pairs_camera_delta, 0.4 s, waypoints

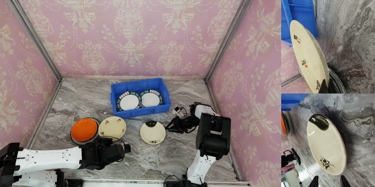R 161 202 884, -76 40 52, 65 49 57, 31. L -158 242 794, 4 -17 99, 1 99 17, 4. Camera 886, -1 -62 -78

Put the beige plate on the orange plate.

R: position x=+0 y=+0 z=+0 rotation rx=+0.0 ry=+0.0 rz=+0.0 grip=-1 | L: position x=-120 y=-19 z=+22 rotation rx=-7.6 ry=-10.2 rz=-10.9 grip=-4
